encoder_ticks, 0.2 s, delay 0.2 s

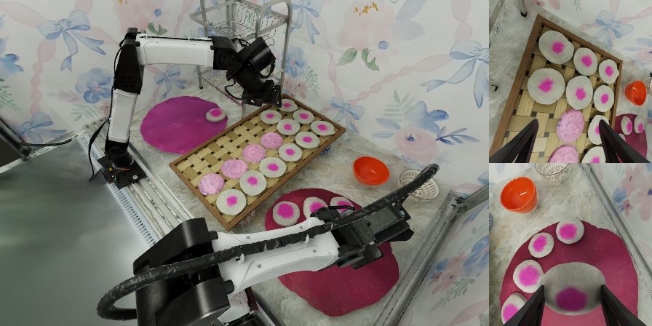R joints -21 71 46 -26 -9 3, 317 -403 124, 61 -9 -78, -31 -94 -14, 67. L joints -30 118 110 -46 -7 -48, 477 51 173, 55 -20 -81, 22 -90 37, 78. Camera -20 -375 672, 41 46 -79, 74 -67 0
1806,2861,2570,1748,1948,2078,67,1708,3395,3303,1528,1973,1507,78

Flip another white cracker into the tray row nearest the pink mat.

1997,2779,2513,2085,1894,2407,53,1724,3318,3366,1348,2271,1274,79
